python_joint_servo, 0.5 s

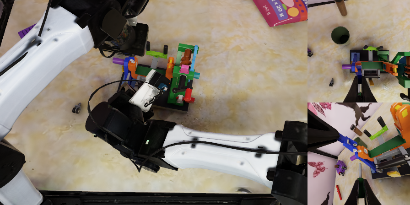R joints 69 108 70 -2 51 84, 287 88 146, 90 17 -40, -19 -68 -71, 11. L joints -35 106 106 -65 -9 -21, 373 75 214, 45 -10 -89, -21 -98 0, 7. Camera -2 12 712, 41 1 -91, 1 -100 -1
right.servo_j([1.200, 1.885, 1.214, -0.031, 0.884, 1.475])
right.gripper.move(0.011)
left.servo_j([-0.616, 1.845, 1.848, -1.138, -0.165, -0.368])
left.gripper.move(0.007)

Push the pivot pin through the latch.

right.servo_j([1.200, 1.885, 1.214, -0.035, 0.886, 1.475])
right.gripper.move(0.000)
left.servo_j([-0.618, 1.837, 1.795, -1.082, -0.169, -0.368])
left.gripper.move(0.000)
